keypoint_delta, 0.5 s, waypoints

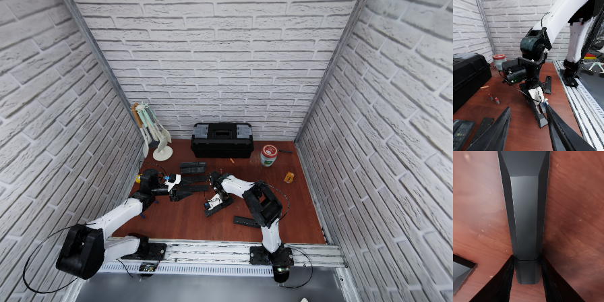R -20 913 364, -4 100 -2, -49 -1 87, 40. L -183 724 361, 98 18 13, 14 -1 -99, 55. Camera 932, 0 77 64, 100 1 0

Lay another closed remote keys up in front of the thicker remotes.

R501467498497499505507501487 L500499500500501495499501504
